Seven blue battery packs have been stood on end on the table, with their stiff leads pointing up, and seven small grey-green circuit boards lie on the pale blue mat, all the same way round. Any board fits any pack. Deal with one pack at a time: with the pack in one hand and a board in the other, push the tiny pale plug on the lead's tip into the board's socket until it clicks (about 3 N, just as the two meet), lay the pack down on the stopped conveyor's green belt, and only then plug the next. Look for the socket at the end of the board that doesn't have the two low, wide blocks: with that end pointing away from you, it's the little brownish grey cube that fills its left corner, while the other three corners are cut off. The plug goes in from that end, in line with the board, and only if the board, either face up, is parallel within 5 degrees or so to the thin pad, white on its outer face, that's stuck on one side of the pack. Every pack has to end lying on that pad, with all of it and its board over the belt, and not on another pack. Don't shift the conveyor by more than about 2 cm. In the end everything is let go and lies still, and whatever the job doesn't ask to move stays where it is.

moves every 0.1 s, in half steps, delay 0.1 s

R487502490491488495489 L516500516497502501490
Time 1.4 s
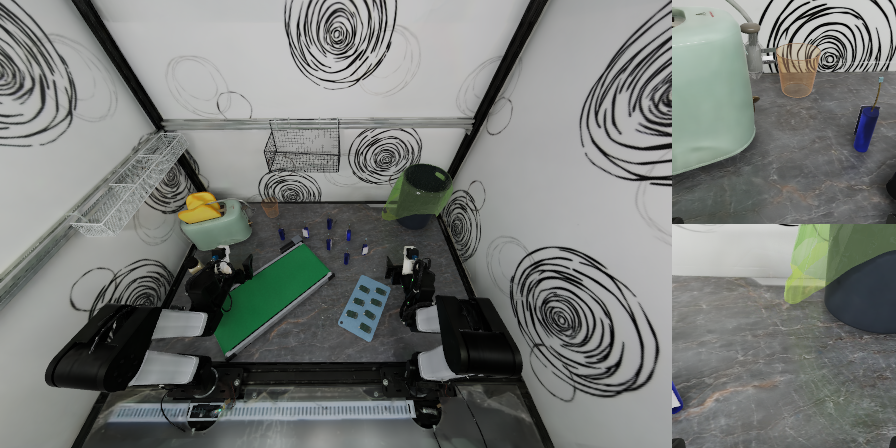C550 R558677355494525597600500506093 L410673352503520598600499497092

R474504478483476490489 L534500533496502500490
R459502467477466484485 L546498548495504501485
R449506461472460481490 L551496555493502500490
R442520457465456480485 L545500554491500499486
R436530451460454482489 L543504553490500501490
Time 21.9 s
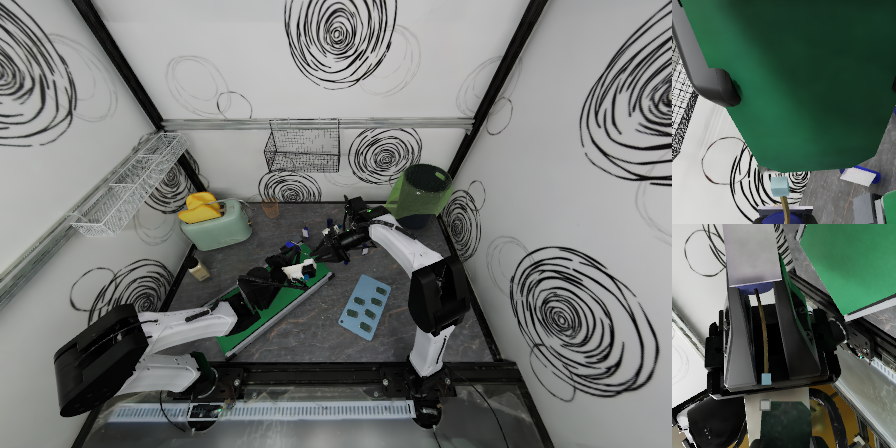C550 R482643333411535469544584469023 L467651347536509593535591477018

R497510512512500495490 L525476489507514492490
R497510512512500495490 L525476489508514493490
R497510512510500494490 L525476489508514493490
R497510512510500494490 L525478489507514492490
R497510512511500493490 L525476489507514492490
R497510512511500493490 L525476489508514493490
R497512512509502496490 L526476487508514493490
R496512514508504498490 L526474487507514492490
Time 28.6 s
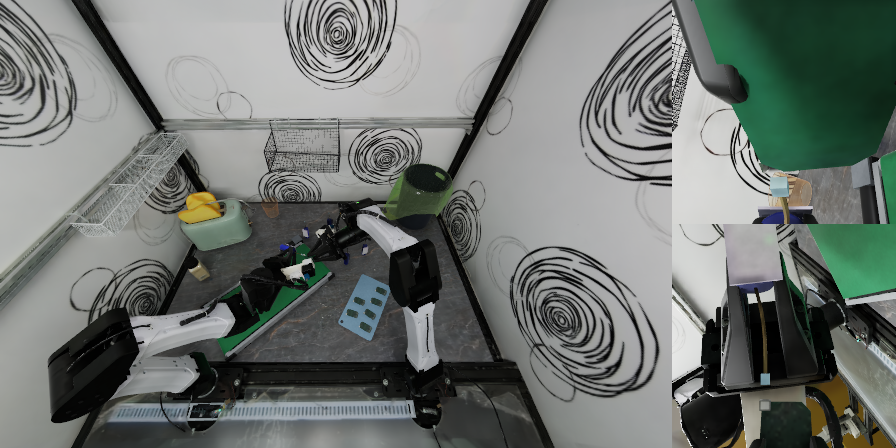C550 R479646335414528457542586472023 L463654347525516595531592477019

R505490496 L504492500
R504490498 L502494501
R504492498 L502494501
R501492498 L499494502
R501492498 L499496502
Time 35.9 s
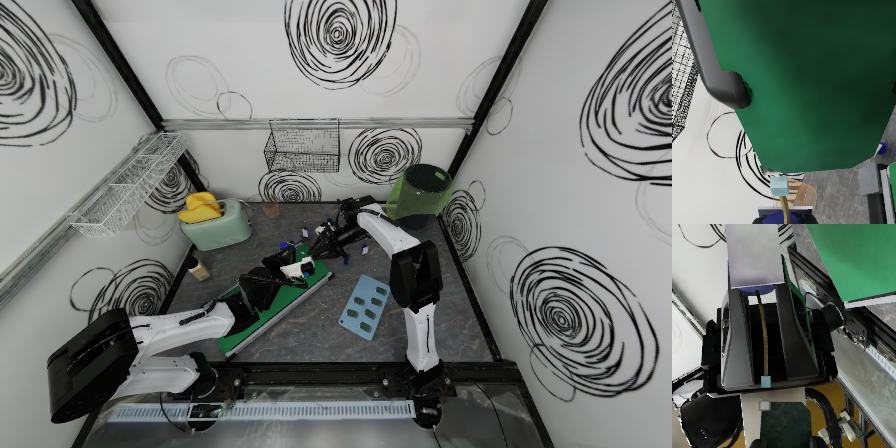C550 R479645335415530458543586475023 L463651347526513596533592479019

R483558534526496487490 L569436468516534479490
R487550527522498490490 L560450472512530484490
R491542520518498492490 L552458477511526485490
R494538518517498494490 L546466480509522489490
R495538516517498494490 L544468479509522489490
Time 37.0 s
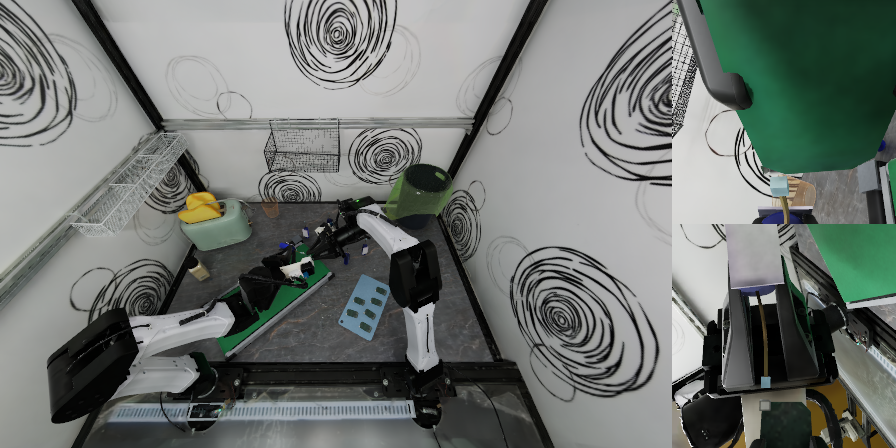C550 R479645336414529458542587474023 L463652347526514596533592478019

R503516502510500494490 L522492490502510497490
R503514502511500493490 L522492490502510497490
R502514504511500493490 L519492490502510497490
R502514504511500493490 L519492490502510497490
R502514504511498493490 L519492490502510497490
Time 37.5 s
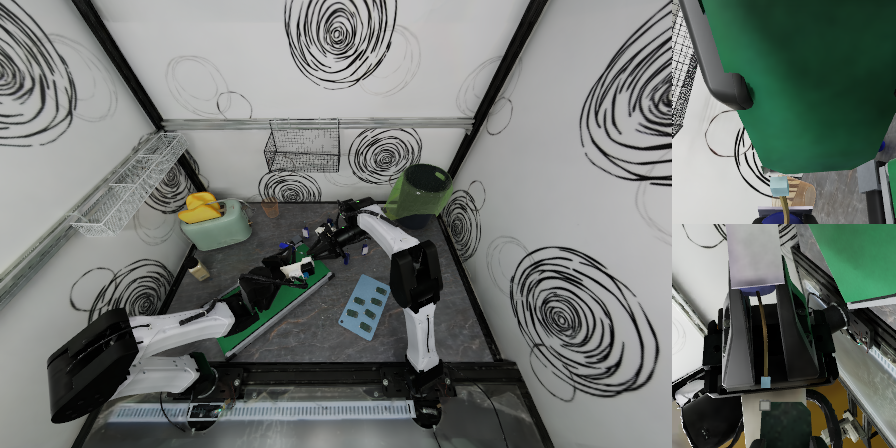C550 R479645335414529458542587474023 L463652347526514596532592478019

R502514504511498493490 L519492490502510497490
R502514504511498493490 L519492490502508497490
R502514504511500493490 L519492490502508497490
R502514504511500493490 L519492490502508497490
R502516504511498493490 L519492490502508497490
R502514504511498493490 L519492490502508497490
R502514504511498493490 L518492492502508497490
R500514504511498493490 L518492492502508497490
R500516504511498493490 L518492492502508497490
R500514504511500493490 L518492492502508497490
R500514504511498493490 L518492492502508497490
R501516505511498493490 L518492492502508497490
R500516504511498493490 L518492492502508497490
R500516504511498493490 L518492492502508497490
R500514504511498493490 L518492492502508497490
R495526513515498490490 L533476487506516490490
R490538522519498488490 L548458481511522485490
R484552532524498486490 L563440471515530478490
R479564541529496482490 L578420464519538474490
R475574548533496482490 L583410460521542471490
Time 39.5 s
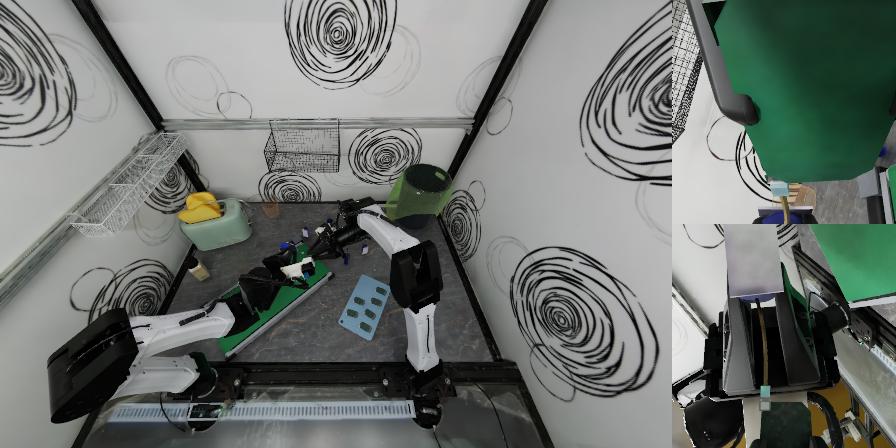C550 R479645335414528458542587473023 L464651347527513595533592478018

R471584555536494482490 L594396453525550468490
R475584552536496482490 L597396452527552469490
R478584550535496483490 L599396448527552469490
R480584546535496483490 L602398448527554469490
R480584546535496483490 L602398448527554469490
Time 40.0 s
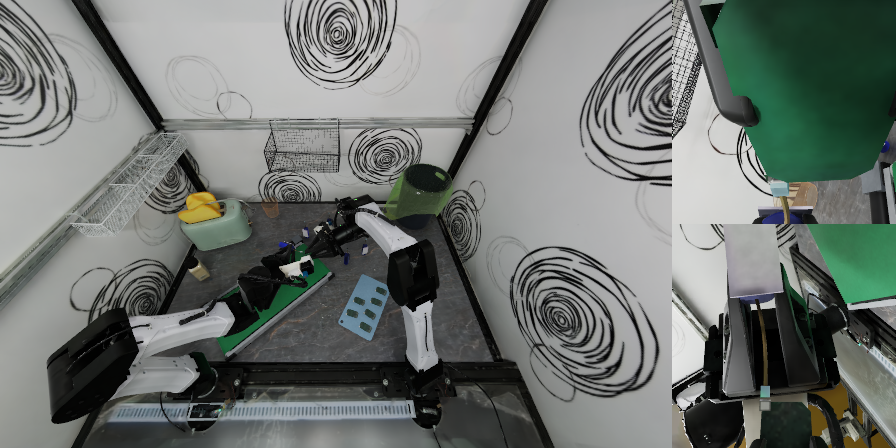C550 R478645336415530457543586474023 L462651348525513596534592479019

R480584546535496483490 L603398446527554469490
R480584546535496483490 L603396446527554469490
R480584546535496483490 L603398446527554469490
R480584546535496483490 L603398446527554469490
R480584546535496483490 L603398446527554469490
R480584546537496484490 L603398446527554469490
R480584546537496484490 L603398446527554469490
R480584546535496483490 L602398448527554469490
R480584546535496483490 L602398448527554469490
R500500500500500500490 L500500500500500500490
hold
R499506502 L505498499
R499506502 L506498497
R499506502 L506498497
R499508502 L506498497
R499508502 L506498497
R499508502 L505498499
R499508502 L505498499
R499508502 L505498499
R499508502504500498515 L505498499
R499508502504500498515 L504498498
R499508502504500498514 L504498498
R500508496 L472518512496486507490
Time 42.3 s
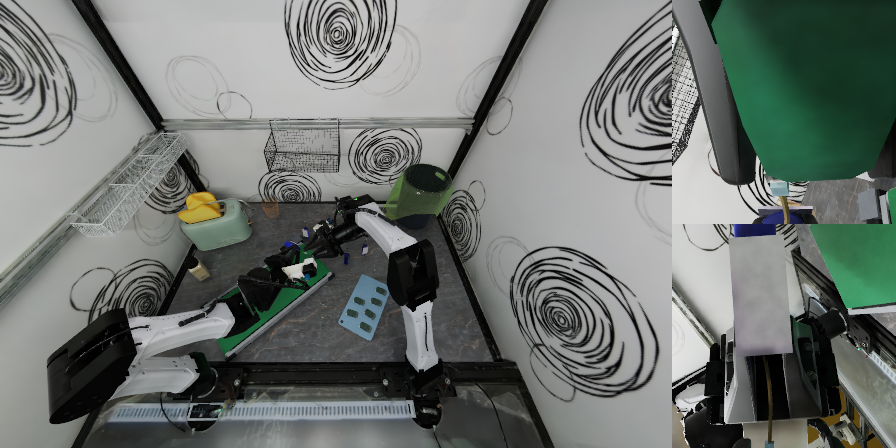C550 R477645337414530458542587476036 L467649346533509594536591479019

R502506492494500494500 L450542522490476513490
R503504490494498494500 L450546522489474515490
R511502502496498495500 L445548508482478520490
R516500512 L440546491476484525490
R518496524503504502500 L429542475468488535490
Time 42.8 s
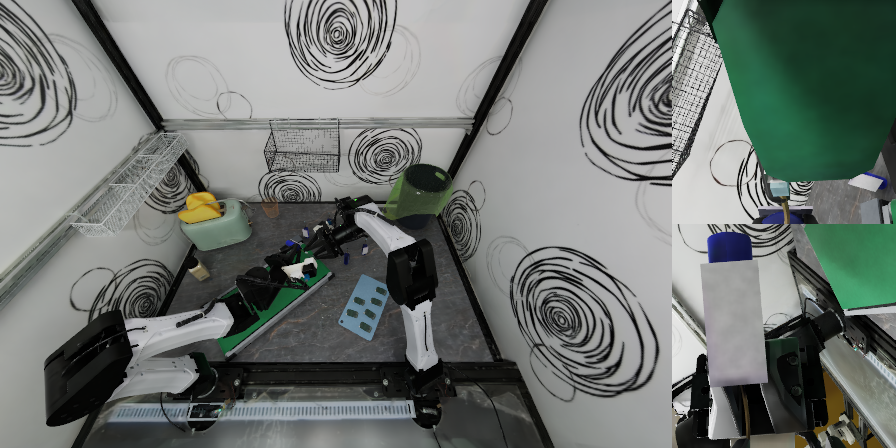C550 R477647338415531457544586475037 L467647345535510593535591477019

R521492531513508510500 L425536462464494539490
R518496540523518516500 L424548452459500543490
R510498547534526522500 L422560448454502547490
R496488551542532524500 L422570443450504550490
R482470563551536527500 L422574439450506550490
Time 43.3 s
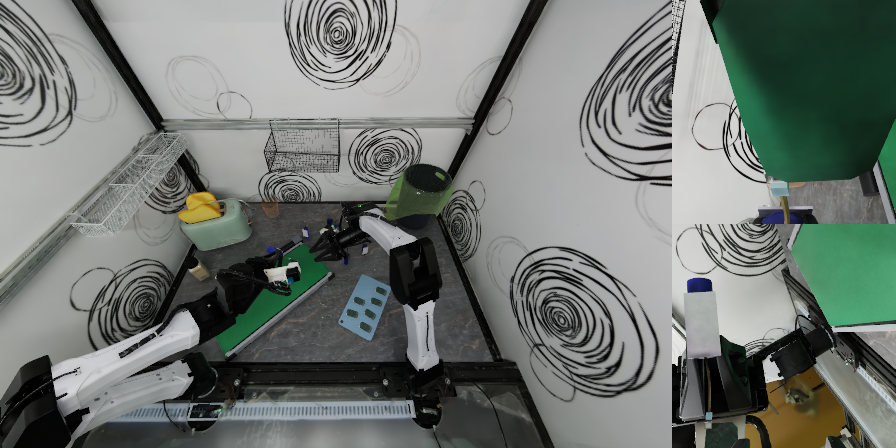C550 R480654341413531463543586472037 L455648340529528591521591465019

R480456562546528524500 L444562454461506540490
R477466568547532518500 L441562450462506538490
R476474569546538513500 L438558448461508540490
R482470555538532510500 L448542458470506531490
R475462555541534505500 L443538455470506531490
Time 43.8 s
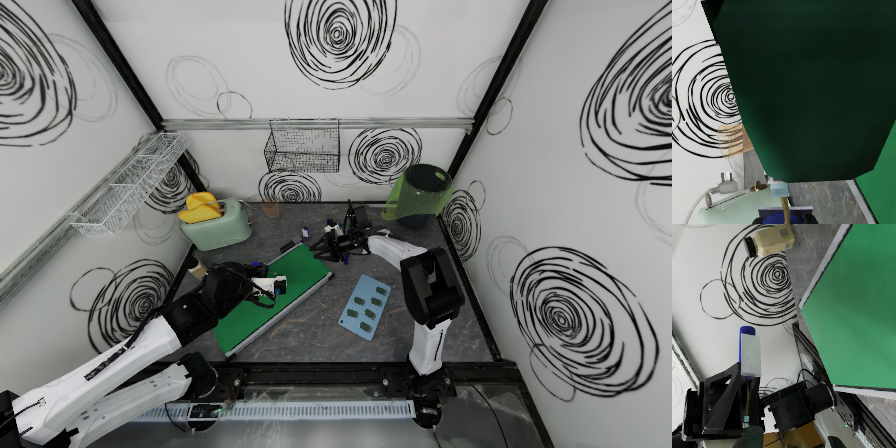C550 R479659347406530485533592479037 L443657331523555580500583444019

R473460556545538503500 L438542448466508536490
R480460544538532501500 L448534458471506530490
R479466545537534496505 L444536454470506531490
R479470553537540491505 L438542448467508534490
R484468544534532494500 L446534457472506528490
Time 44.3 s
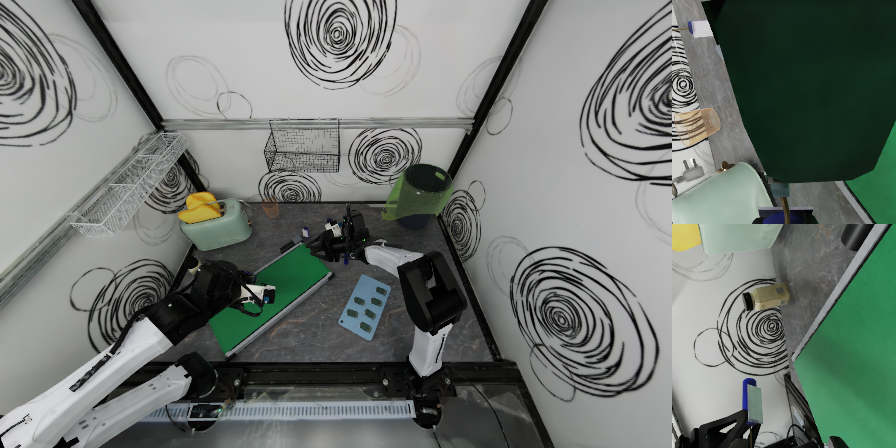C550 R475663354407536508535593486040 L433663324514572568484570430019

R484472544534534489500 L442534453470508531490
R484474551534538485500 L439538446467510534490
R489470542531532490500 L449530457472508528490
R487472543531532486500 L446536453468508532490
R487476550532536481500 L445540452464510535490
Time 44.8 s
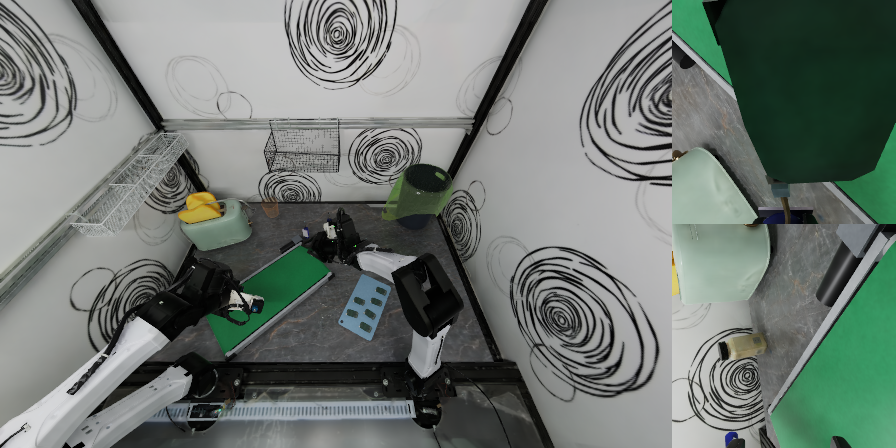C550 R471667358414545526543589488041 L423668319504582557474556421018

R484484556534538473500 L437546452458510541490
R479488560534538469500 L436552451454510543490
R481494565534538464500 L443552458453512545490
R487506566530540460500 L448546463455512546490
R494510563528540459500 L452538470457510547490
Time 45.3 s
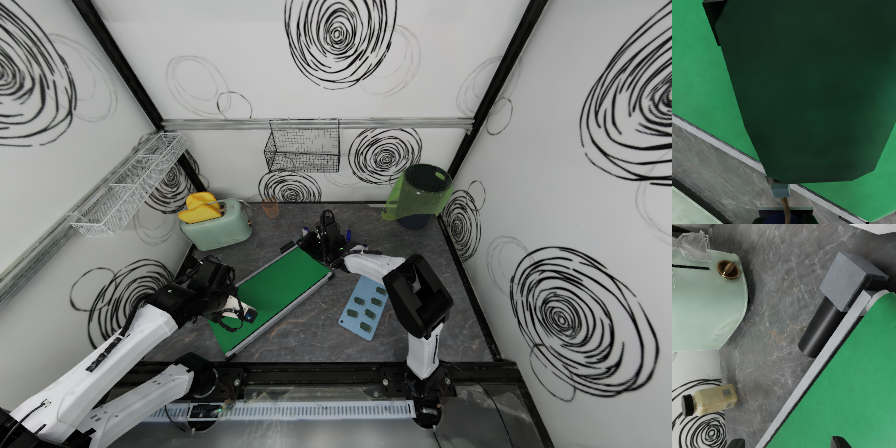C550 R467670363429554546556582491041 L415676313492592538461532414019

R495508562529538457500 L457532475459510548490
R497506561530536455505 L464522479469508538490
R500504560530534455505 L468518479481506526490
R502502557530534452500 L474508478487504518490
R507500552530532452500 L478504478489504515490
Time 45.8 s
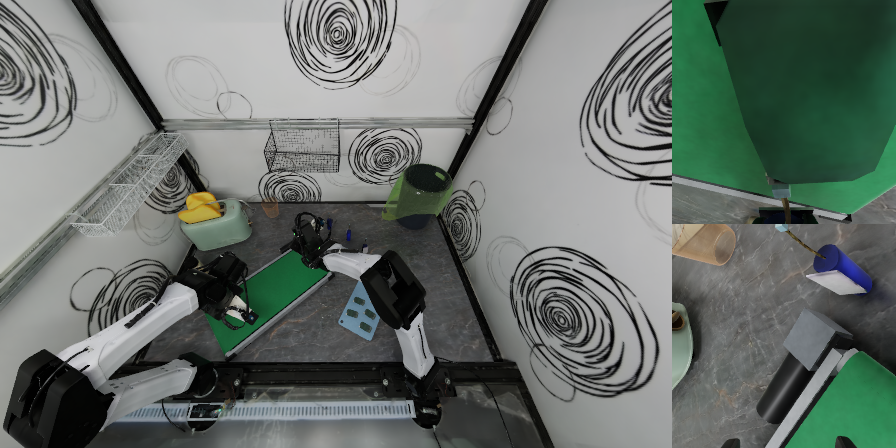C550 R462677371455564563575565488045 L411683312475595520454507412019

R508498551530532452500 L481504477489504515490
R511498545529530450500 L482504476490502513490
R514496545529528450500 L482504476490502513490
R515494541529528450500 L482506476489502512490
R517490538530526448500 L482506476490502510490
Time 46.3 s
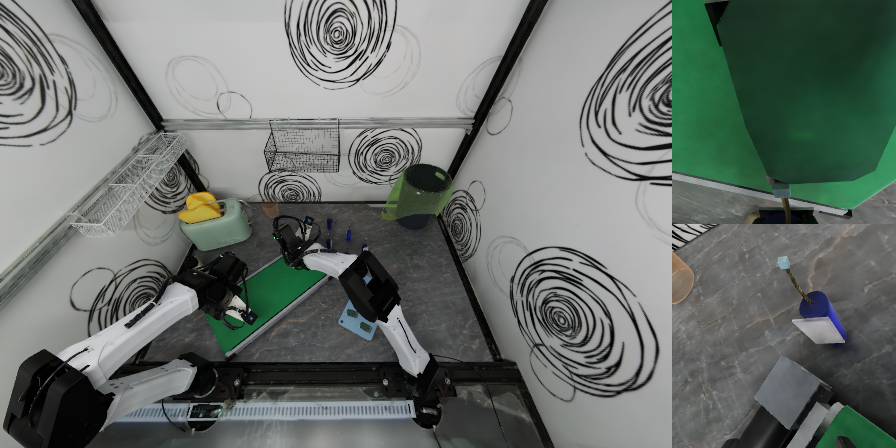C550 R460682378484563576589543483045 L410683313474594521453507412019

R518488536530526448500 L487506479491502508490
R520482525523520460500 L491506483493500505490
R520480521522518462500 L496502491
R520476521523518460500 L499502497
R513474521523516467500
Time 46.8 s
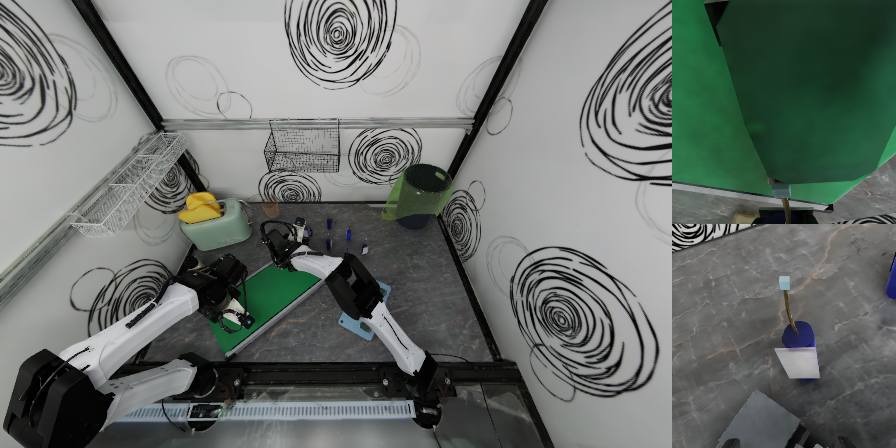C550 R461686382508556583596519478045 L408684310470594517453501412019

R511480518524516463500
R512482516525516457500
R510480519522514466500
R512480516516510477500
R512474511511508488500
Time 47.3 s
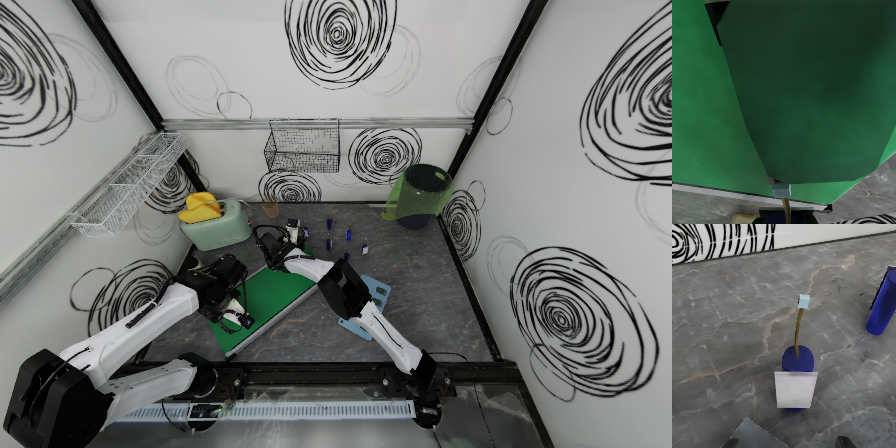C550 R461688386524543587596499473045 L408684310470594517453500412019

R508468509512508495500
R506468510513506498500
R507472508510506499500
R505474507510506499500
R504476509509506501500
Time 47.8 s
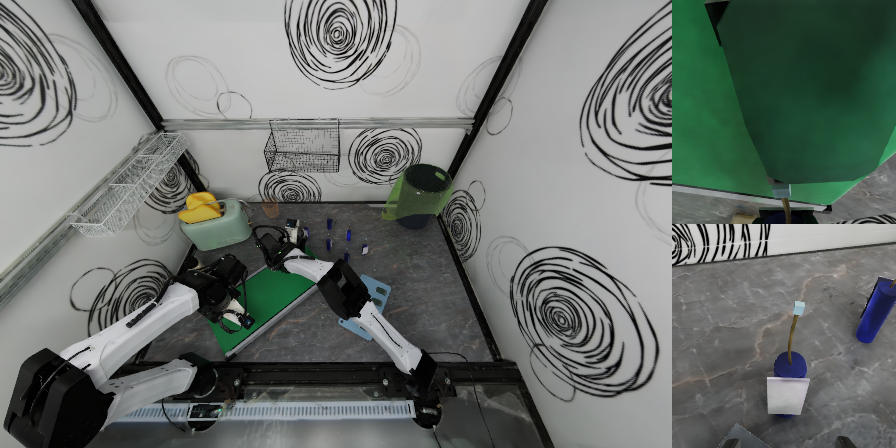C550 R462687386527541587596495472045 L408684309469594516453500412019

R502482508508504502500
R501492505
hold
R502504501
R503506499
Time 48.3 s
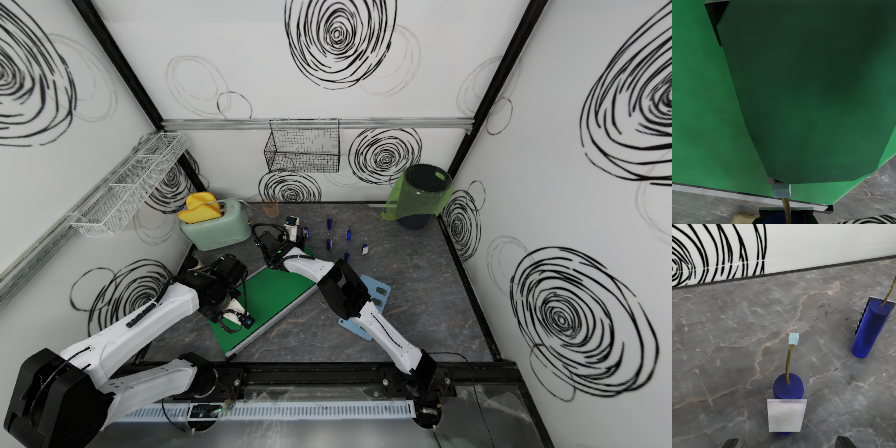C550 R462683387528537588595498470045 L408684310470594517453500412019

R501506498
R501506498
R501506498
R503506499
R501504498
hold
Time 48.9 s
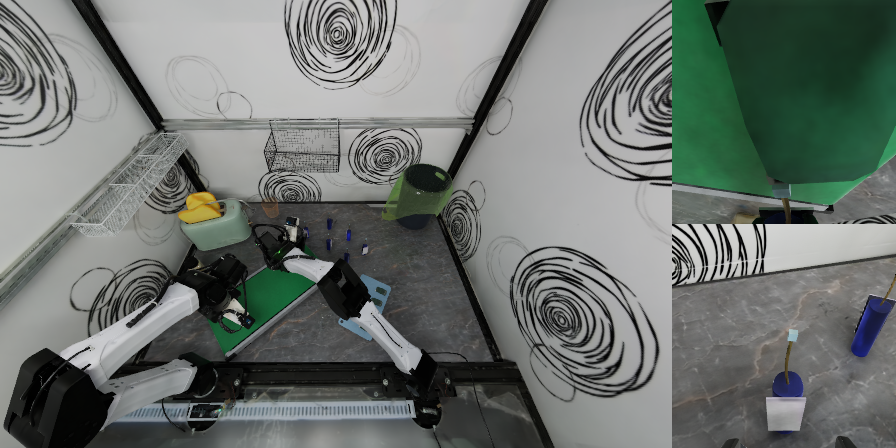C550 R462684387529537588595497470045 L408684310470594517453500412019

hold
hold
L506516494
L512534491
L514542492
L512538500
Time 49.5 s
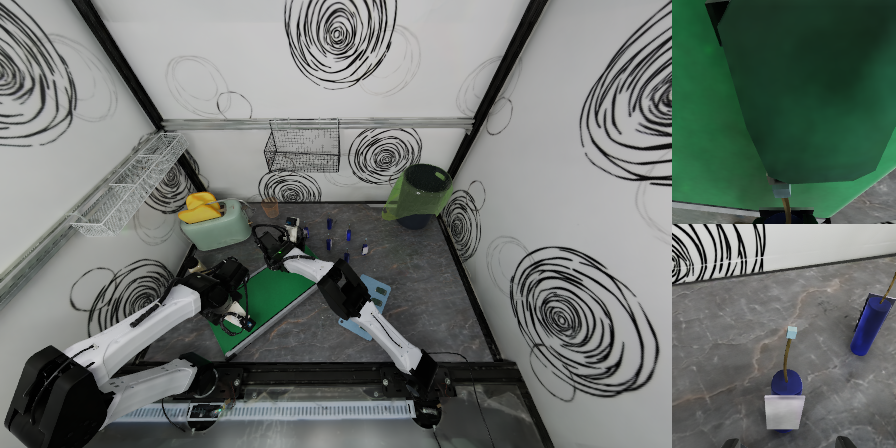C550 R462684387529537588595497470045 L408686309469594516452499412018

L508526509505498499490
L507518511505498499490
L506510510505498499514
L505504507505498499512
L502500504504498500511
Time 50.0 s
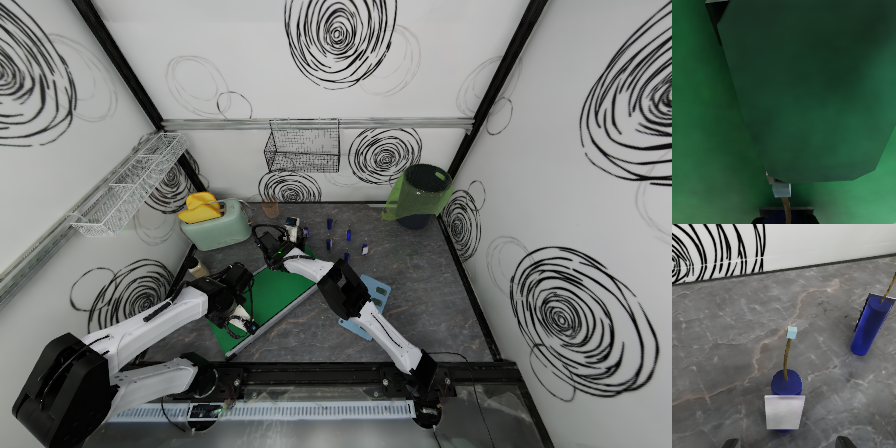C550 R462684387529537588595497470045 L409692308469594515452498412019

hold
hold
hold
R505504519 L499468502
R511510537499498502500 L499438502
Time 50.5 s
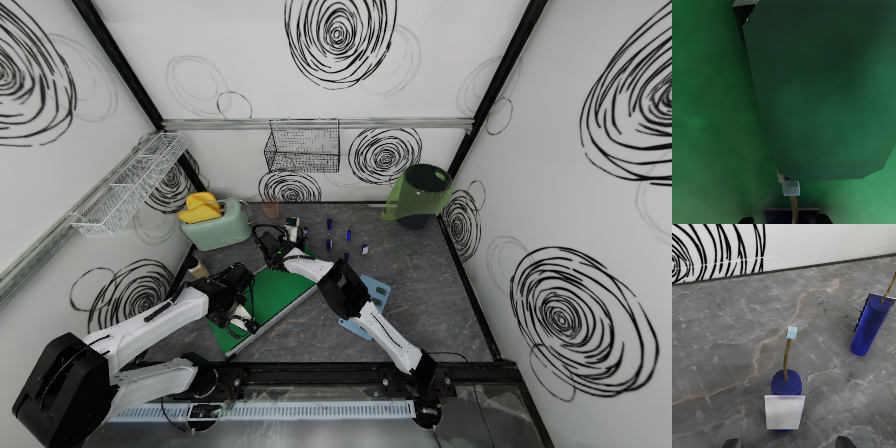C550 R462684387529537588595497470045 L410693308469594516452499412030

R511516545 L501412503
R512522551 L501404503
R509528544499498502500 L496418491
R500524528 L493448484494500503500
R495516520 L491456483494500503500
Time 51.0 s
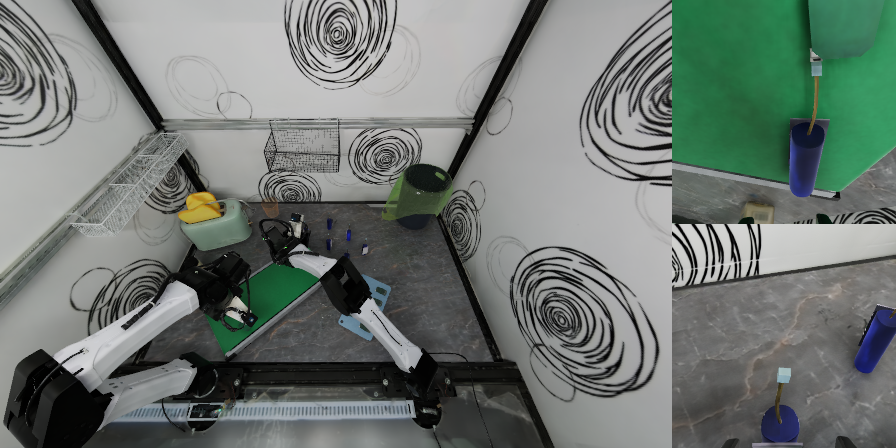C550 R466687394529538588595497470045 L411679310470594519453503412030

R492510518 L494458487
R493508519 L497454494
R498512520 L498458496
R502514517499498502500 L498464496
R503514515 L498470496
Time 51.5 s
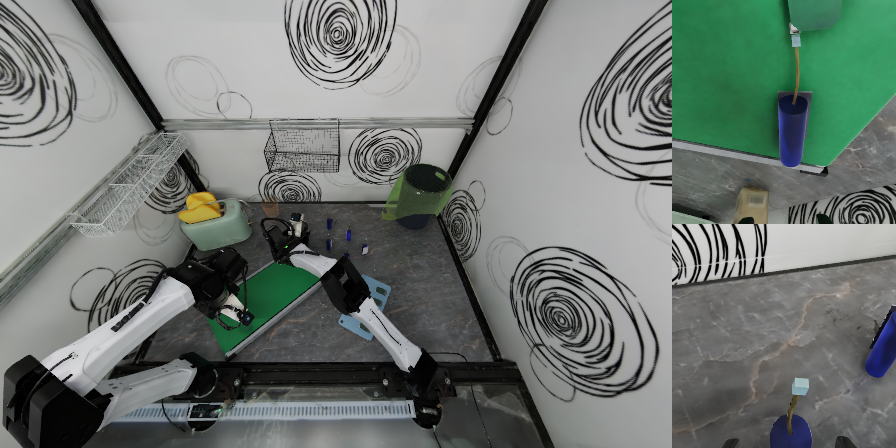C550 R465688395527539588596497472045 L410674309469594517453500412030

R500510516 L498470496
R498510515 L499470497
R498512515 L498468499
R499512513 L498470499
R500512512 L498476499
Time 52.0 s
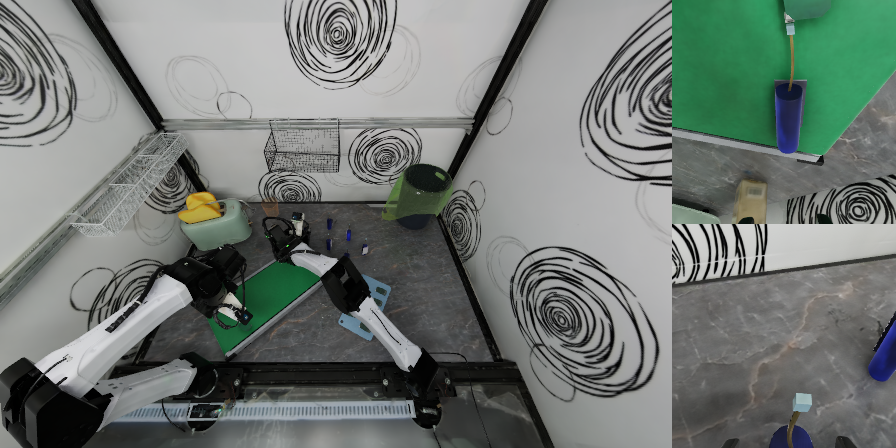C550 R465689397527540588596497472045 L410670309469594516453499412030

R498508511 L498482499
R499506509 L498484499
R498506508 L500484500
R499506509 L500486500
R499506506 L500492500
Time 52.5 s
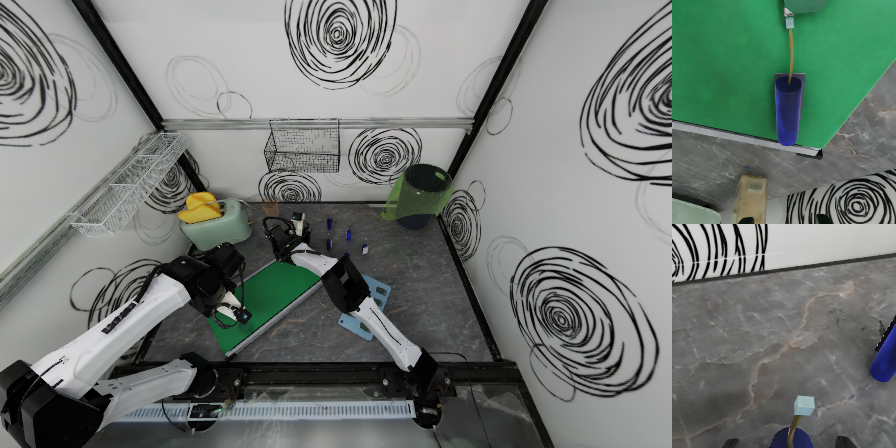C550 R466689397527540588596497472045 L410668309469594516453499412030

R500504504
hold
hold
hold
hold
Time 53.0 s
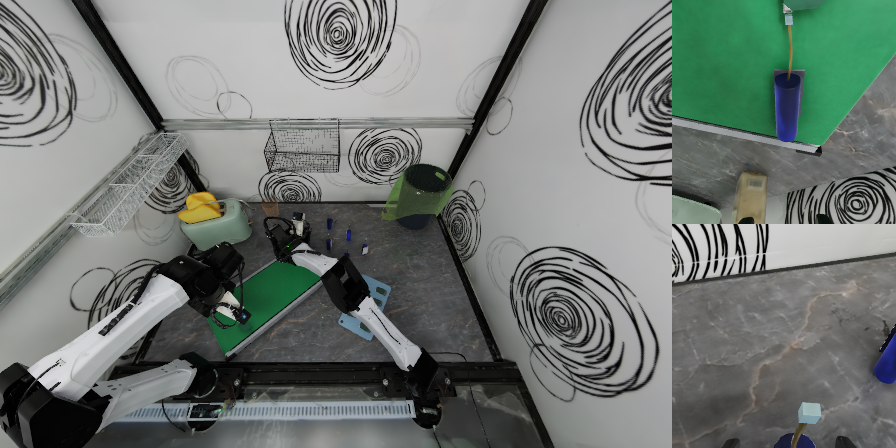C550 R465690398526539588596498472045 L410667308469594516453500412030

hold
hold
R500500500500500500460
R500500500500500500460
R500500500500500500475
R500500500500500500482
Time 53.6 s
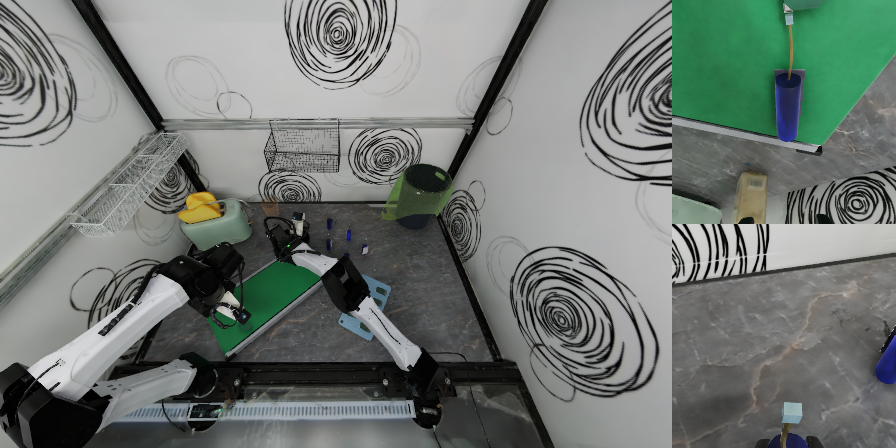C550 R465690398526539588596498472019 L410667308469594516453500412030

R500500500500500500482
R500500500500500500482
R499486495
R498472492
R497450485
R496428479
R498408464502484501490
R493388448503468502490
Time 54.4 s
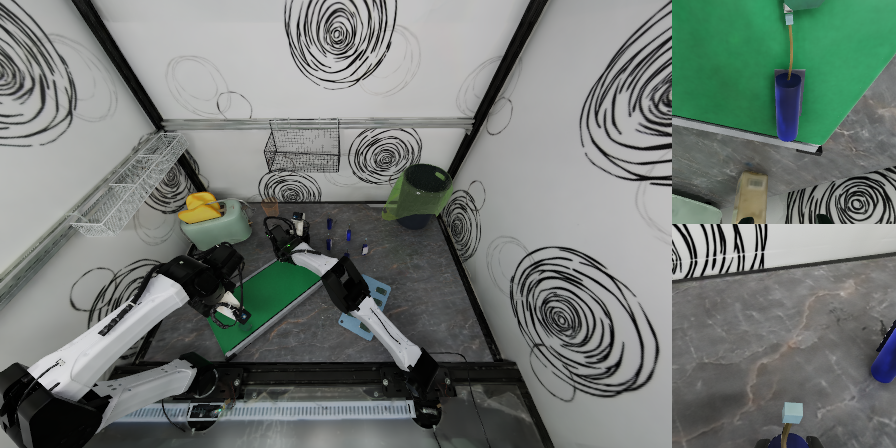C550 R466690398527541587596495473019 L410667308469594517453500412030

R489380427506454506490
R470378423512446516490
R462402446513456517490
R464428442512454516490
R470446432511452513490
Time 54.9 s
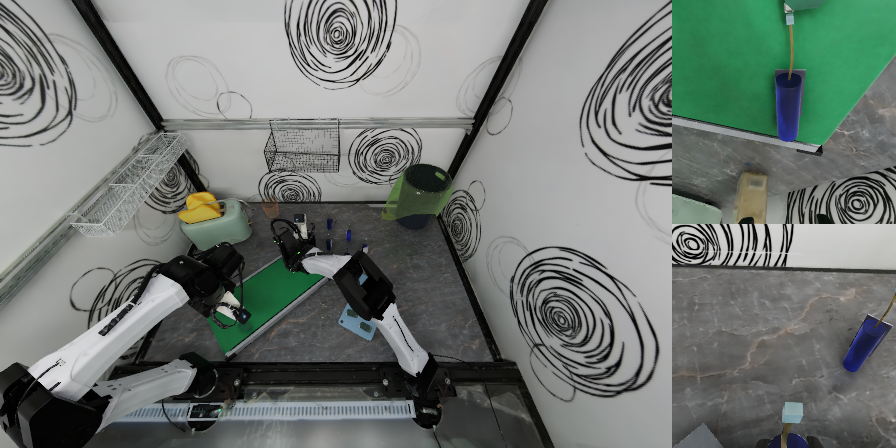C550 R469679385507543590600493496019 L410667309469594517453500412030

R483458437507460508490
R482442439511458513490 L527502513496498486500
R482434434512454516490 L555504525493494473500
R491444435509460512490 L560506528492494470500
R499442437510458515490 L573510526491492463500
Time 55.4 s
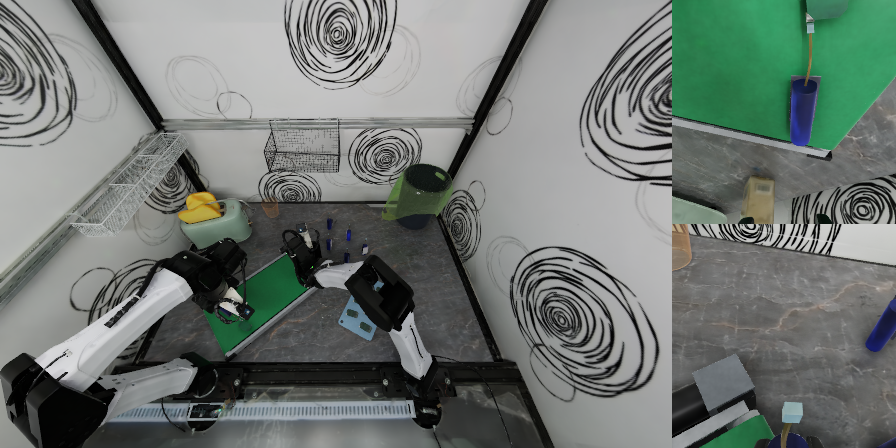C550 R471680372485545588598494520019 L413667312473595515454501411030

R504440440510454515490 L580510525489490459500
R511450444509458512490 L573508521490490462500
R520448449509456512490 L580508525489490459500
R528448451510454515490 L586508524488490456500
R526454455509460512490 L577506523491492460500
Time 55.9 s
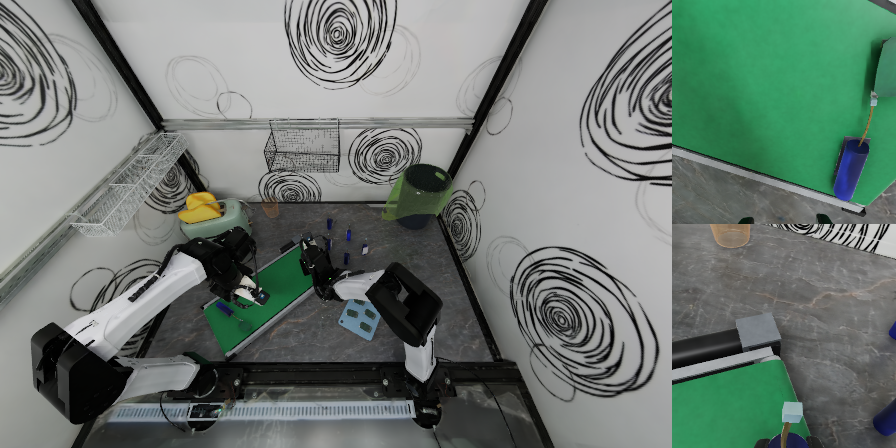C550 R475678361464546581590497543019 L426669318492599509459505409030

R528454451509456512490 L584506527490492457505
R525454448511450513490 L589504526489490455505
R525460448509456512490 L580502525489492459500
R532462452510454510490 L585502526488492456500
R534464453510448510490 L591502527487490454500
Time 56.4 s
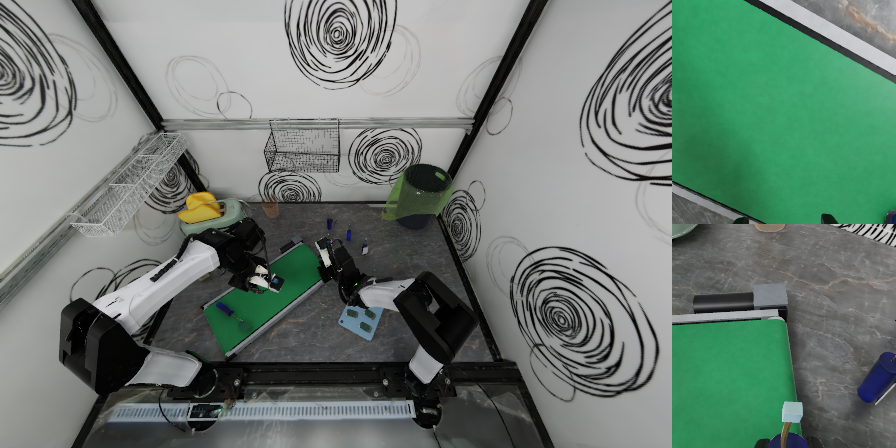C550 R485677354446545571579499561019 L439671324513599504466508406035

R530470455508452509490 L581500524490492457500
R537474459508452509490 L587500529489492455500
R538480455508446509490 L593498531488492452500
R531482453508448507490 L585496528490492457500
R534492457508448507490 L589496530489492455500
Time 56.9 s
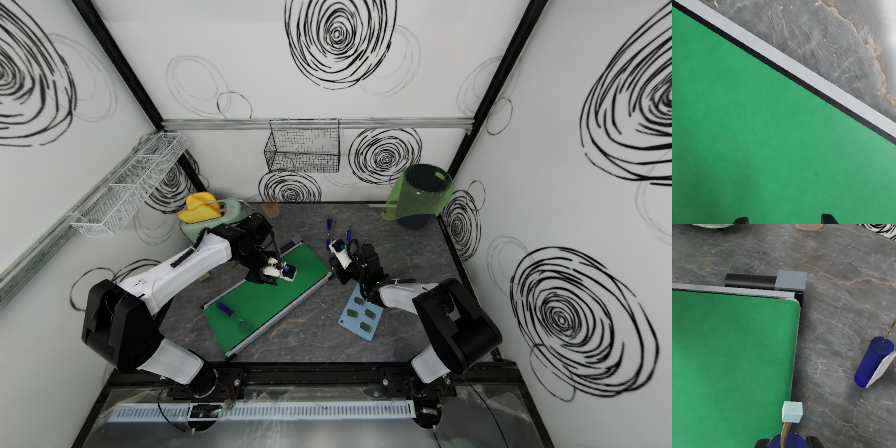C550 R497676351430543557564502577019 L452672329534594499474509404035

R528502451506442506490 L592492532488492452500
R519508451503446506490 L583492529490492457500
R514524455501446505490 L588492532489492455500
R503530458501442505490 L594490533489492450500
R498522464501448505490 L584490530491494456500
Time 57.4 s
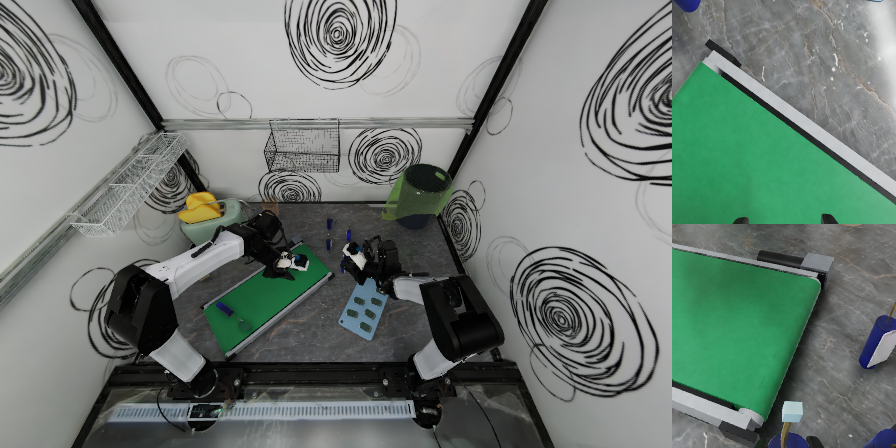C550 R505680349418542539544502590019 L465674335553585497482507402035

R496520467503448506490 L588492532490494453500
R491520463502446508490 L593490535490492448500
R490516464500452507490 L580490530492494454500
R492518461496456507490 L577496526490494453500
R493512459496458507490 L571502518490494453500
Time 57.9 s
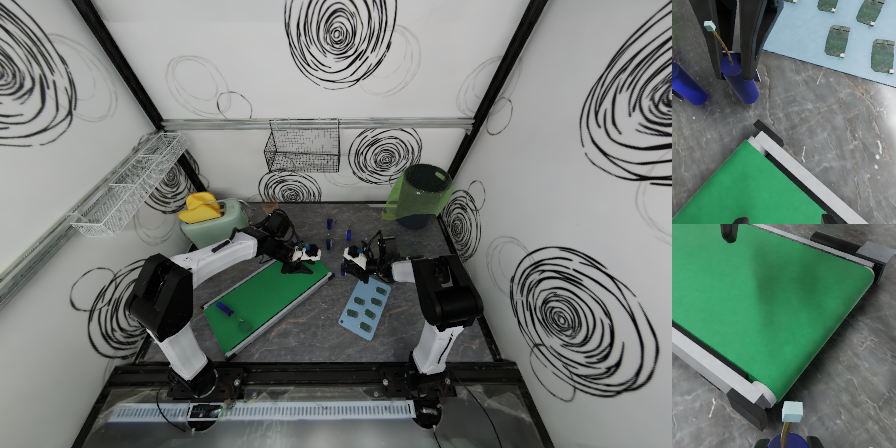C550 R505686349411542517518499598019 L480675342571570497490506401035

R494510462495464509490 L562506513490496457500
R497508461493476508490 L556508507490496457500
R498504460491484508490 L551502508492496458500
R497500466491490508490 L544502504493498459500
R498498471491492508490 L539500504495498465500
